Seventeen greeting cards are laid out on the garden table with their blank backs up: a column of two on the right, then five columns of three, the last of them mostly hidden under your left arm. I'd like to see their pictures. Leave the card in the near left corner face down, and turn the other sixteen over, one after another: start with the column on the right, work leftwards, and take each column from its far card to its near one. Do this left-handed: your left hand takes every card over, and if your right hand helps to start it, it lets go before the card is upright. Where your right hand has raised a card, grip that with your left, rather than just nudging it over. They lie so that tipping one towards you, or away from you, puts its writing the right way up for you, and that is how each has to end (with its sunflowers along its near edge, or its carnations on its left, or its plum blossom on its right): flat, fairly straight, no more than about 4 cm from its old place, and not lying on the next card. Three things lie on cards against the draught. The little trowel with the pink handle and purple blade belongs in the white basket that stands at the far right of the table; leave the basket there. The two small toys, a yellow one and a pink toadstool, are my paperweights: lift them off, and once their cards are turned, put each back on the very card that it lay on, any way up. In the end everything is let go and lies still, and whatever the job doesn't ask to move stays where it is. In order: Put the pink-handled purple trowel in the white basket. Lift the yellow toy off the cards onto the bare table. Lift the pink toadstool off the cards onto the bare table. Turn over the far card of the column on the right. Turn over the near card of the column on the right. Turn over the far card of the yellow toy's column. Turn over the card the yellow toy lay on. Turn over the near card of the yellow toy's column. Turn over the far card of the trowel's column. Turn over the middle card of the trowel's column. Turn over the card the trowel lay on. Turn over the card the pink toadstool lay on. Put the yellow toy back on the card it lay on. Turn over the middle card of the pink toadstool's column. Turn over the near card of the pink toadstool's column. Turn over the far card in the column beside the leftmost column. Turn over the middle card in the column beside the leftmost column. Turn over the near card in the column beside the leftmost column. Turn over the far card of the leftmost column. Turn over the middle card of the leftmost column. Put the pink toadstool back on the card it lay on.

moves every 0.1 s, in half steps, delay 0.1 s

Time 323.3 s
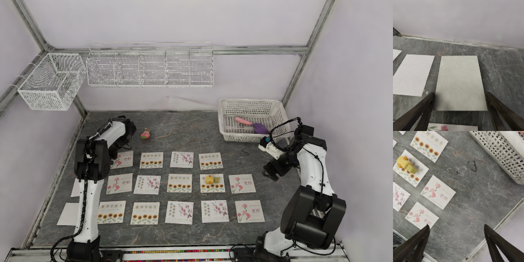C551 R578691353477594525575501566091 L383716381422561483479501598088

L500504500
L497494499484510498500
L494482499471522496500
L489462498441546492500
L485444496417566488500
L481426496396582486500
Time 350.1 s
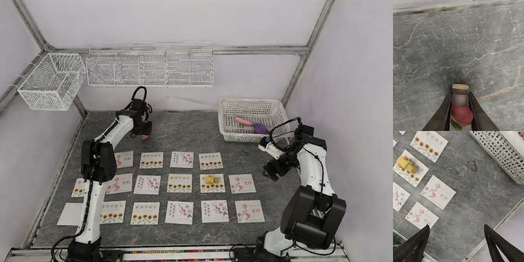C551 R578691353477594525575501566091 L433718422503592540600500492027

L499416506511500498492
L498406516516500499495
L500404529523498499495
L500404539529498500506
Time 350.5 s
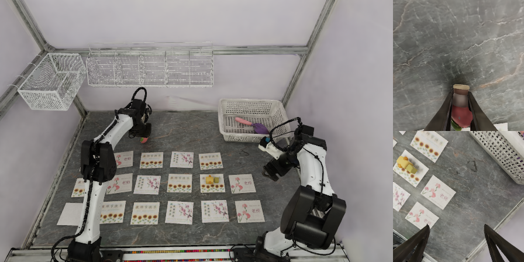C551 R578691353477594525575501566091 L433718416503595532600499492026

L501404548533498499500
L500402550535498498500
L500402550533498499500
L500402550533498499500
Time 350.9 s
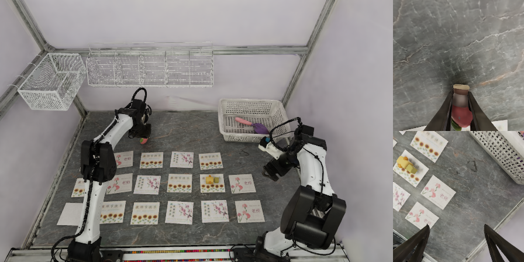C551 R578691353477594525575501566091 L433718416503595531600499492026

L502408549533498499500
L501424540528498498500
L500454529519498499500
L500486517510500500500
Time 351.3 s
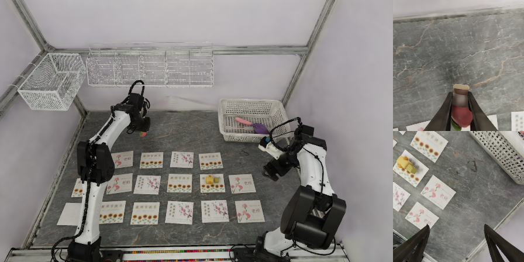C551 R578691353477594525575501566091 L433707421505591542600499492026

L499512506
L499520498
L498522494
L498522494494500502500
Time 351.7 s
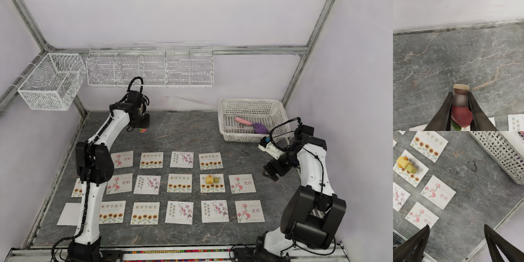C551 R578691353477594525575501566091 L433704423504588547600499493026

L498520494494500502500
L499514496
L499514496
L499514496
L499512496
L499512496
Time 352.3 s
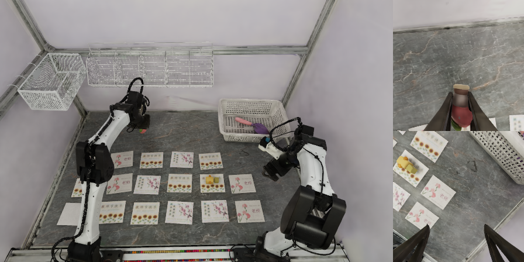C551 R578691353477594525575501566091 L433705422504589546600499493026

L501512497
L500510500
L500508500
L500504500
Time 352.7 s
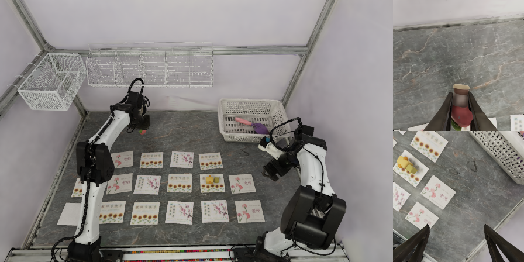C551 R578691353477594525575501566091 L433706422504590544600499493026

L501496502
L501494504
L501494504
L501494504
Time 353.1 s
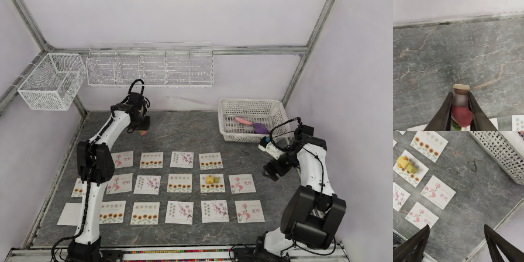C551 R578691353477594525575501566091 L433707422504590544600499493026

L501496502
hold
hold
L505498487
L508498473500502500500
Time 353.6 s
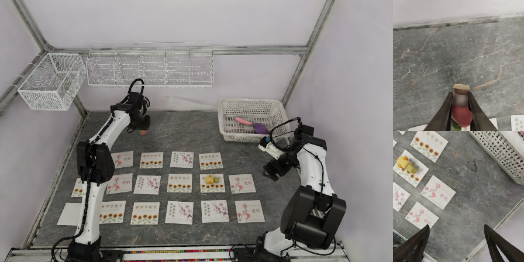C551 R578691353477594525575501566091 L433707422504590544600499493026

L519496436498506501500
L531470414502508499500
L540438403511510498500
L546424404517510496500
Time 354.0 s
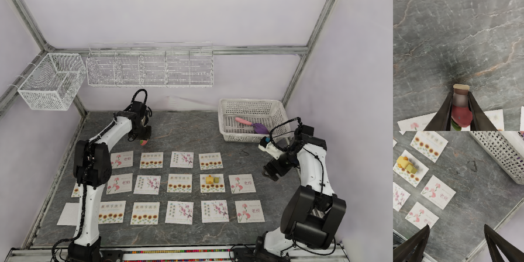C551 R578691353477594525575501566091 L435714409503594535599501489026

L544438400515508494500
L540458398511506495500
L532496415508504497500
L525524430506502498500
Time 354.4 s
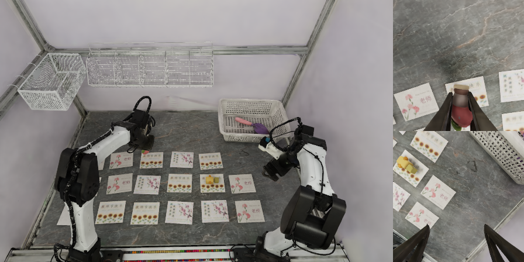C551 R578691353477594525575501566091 L443709389506593536598501482026

L516550463508500497500
L506562484509498496500
L503540505511498495500
L505522514512498497500
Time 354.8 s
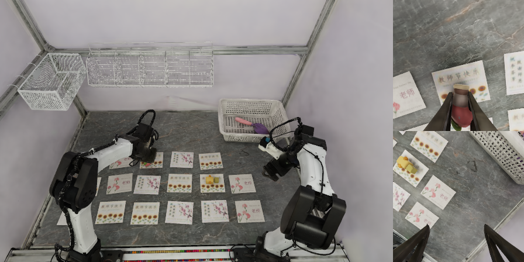C551 R578691353477594525575501566091 L444717382506593536598501481025

L503524505505498497500
L501528497
L499532491
L497536488
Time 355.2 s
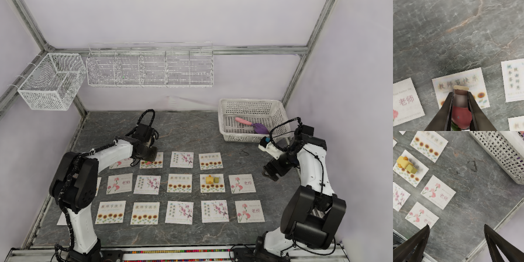C551 R578691353477594525575501566091 L445717385507591541598500481024

L497536485496498501523
L496536483494498499523
L496532483493498500514
L498516489
